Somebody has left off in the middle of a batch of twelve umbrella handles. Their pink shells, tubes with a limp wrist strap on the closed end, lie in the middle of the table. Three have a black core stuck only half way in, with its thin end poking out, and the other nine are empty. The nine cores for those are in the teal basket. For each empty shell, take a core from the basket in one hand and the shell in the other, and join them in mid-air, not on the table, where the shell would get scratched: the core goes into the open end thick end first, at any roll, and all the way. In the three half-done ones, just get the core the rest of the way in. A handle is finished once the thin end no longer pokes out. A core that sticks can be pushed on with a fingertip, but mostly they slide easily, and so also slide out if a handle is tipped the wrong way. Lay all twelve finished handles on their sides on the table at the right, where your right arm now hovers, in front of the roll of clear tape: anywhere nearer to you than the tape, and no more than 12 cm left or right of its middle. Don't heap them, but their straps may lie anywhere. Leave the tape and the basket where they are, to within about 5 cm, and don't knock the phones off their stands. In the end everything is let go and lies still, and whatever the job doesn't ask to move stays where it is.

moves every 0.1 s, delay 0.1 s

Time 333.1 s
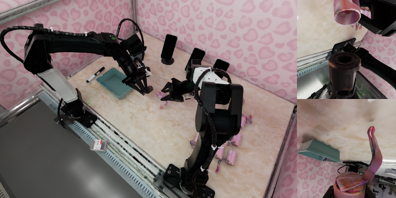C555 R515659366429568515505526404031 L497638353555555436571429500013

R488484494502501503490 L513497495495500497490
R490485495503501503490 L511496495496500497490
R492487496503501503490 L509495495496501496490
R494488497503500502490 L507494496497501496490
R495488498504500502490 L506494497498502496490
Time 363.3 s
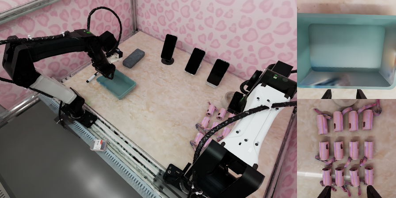C555 R583633326518594528585500447041 L449658397512598514576500435028

done
